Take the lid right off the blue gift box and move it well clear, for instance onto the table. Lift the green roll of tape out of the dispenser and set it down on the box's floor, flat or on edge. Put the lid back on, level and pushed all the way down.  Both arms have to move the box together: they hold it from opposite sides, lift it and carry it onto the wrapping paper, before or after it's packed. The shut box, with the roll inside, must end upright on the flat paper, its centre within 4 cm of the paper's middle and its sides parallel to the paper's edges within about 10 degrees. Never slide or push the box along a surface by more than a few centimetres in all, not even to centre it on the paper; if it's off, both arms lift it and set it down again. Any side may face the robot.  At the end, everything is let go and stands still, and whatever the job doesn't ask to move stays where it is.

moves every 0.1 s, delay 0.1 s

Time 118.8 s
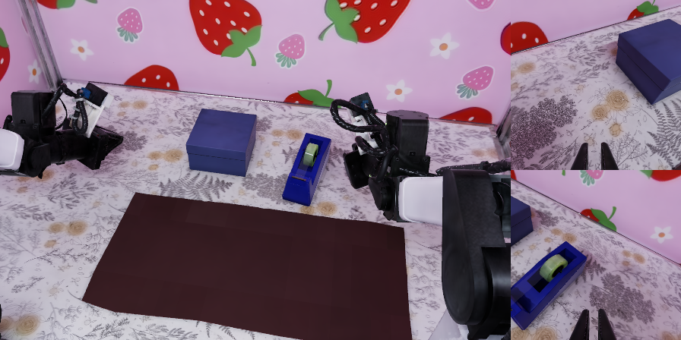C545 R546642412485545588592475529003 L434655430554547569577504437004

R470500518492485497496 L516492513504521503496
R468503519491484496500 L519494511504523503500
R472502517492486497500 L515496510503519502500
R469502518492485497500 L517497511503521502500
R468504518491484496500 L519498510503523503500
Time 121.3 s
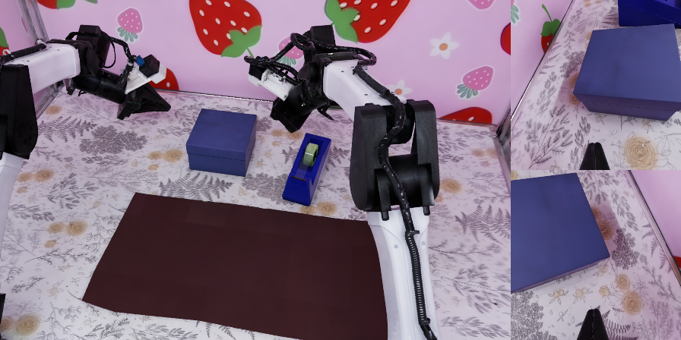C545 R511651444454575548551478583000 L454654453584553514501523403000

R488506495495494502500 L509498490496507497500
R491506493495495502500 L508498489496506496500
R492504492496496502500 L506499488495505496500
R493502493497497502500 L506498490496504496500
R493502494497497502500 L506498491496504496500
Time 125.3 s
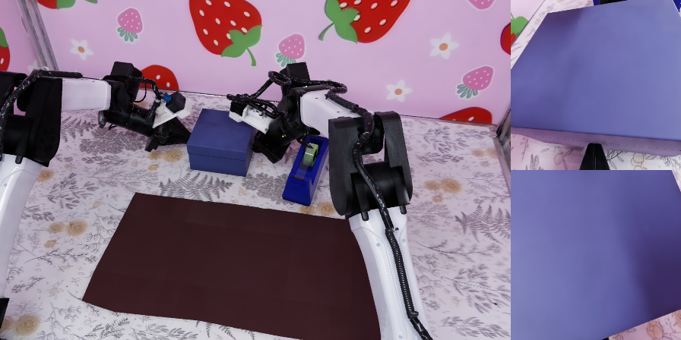C545 R501673442450578537543485589000 L467672447587549505494520402000

R497499502 L503503500
R496500502 L503503500
R496500502 L502503499
R497499502 L502503499
R497499502 L502502499
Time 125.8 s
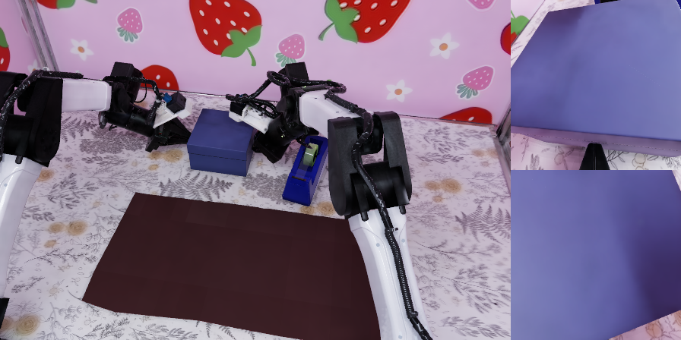C545 R501673442451579538544485588000 L468673447587550506495520402000

R497499501 L502499500
R497499501 L503497500
R497499501 L503496500
R497499500 L502496499
R497499500 L502496499
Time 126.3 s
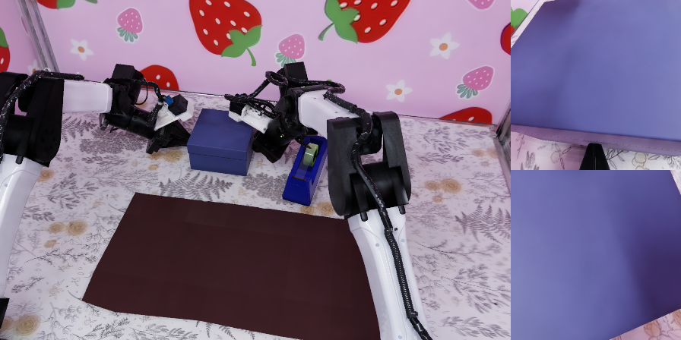C545 R501673442452579539545484588000 L468674447586551507496519402000

R497499500 L502496499
R497499500 L502495499
R497499500 L502495499
R497499500 L502495499
R497499500 L502496499
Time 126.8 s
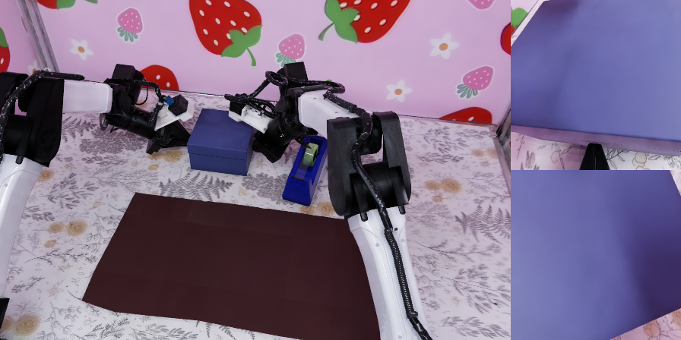C545 R501673442452579539545484588000 L468674447585552507496520402000

R497499499 L502496499
R497499499 L502496499
R497499499 L502496499
R497499499 L502496499
R497499499 L502496499
R498499499 L502496499
R498499499 L502497499
R498499499 L502497499
R498499499 L501498500
R498499499 L502498500
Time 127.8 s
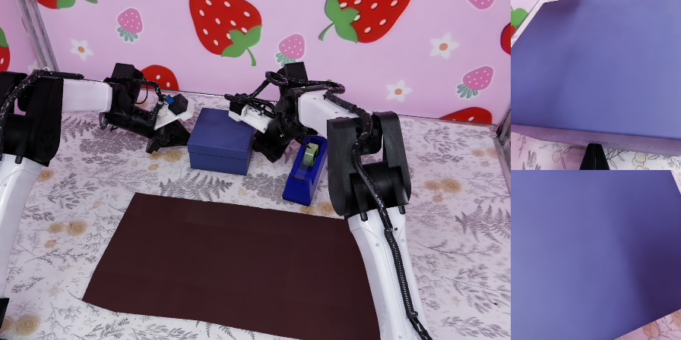C545 R501673443452579539545484588000 L467674447585552507496520402000

R498499499 L502498500
R498499499 L502498500
R498498499 L502497500
R498496499 L502495499
R498494498 L501493499
R498489497 L501488498
R498483496 L501483497
R497474495 L501477496
R497465493 L501471495
R497457491 L501470492
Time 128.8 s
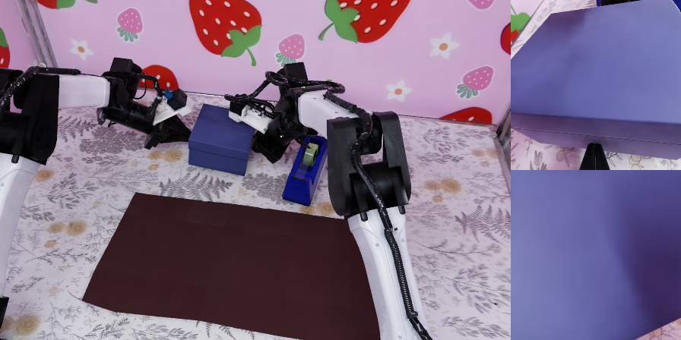C545 R501673442452579538545485588000 L467669447585552507496520402000

R497450490 L501471490
R499447483 L501478481
R501445477504500501500 L502485474497501499500
R503453465503500501500 L504492463497501499500
R504460461504500501500 L506495460
